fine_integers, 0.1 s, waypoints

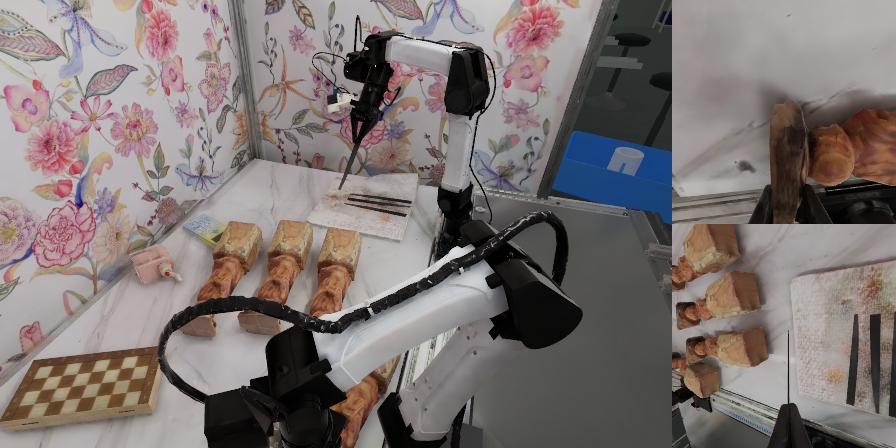R 292 -339 238, 20 45 -87, -9 -88 -47, 2. L 130 390 77, -1 -2 -100, -13 -99 2, 22. Camera 11 595 675, 28 -75 -59, -94 -34 -1
29208,-33878,23759,-26395,1898,-2362,159,12951,38970,7724,31187,-1980,-161,2155

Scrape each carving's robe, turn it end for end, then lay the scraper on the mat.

29214,-33844,23759,-26314,1765,-2322,0,12945,39202,7602,31391,-1622,-193,0
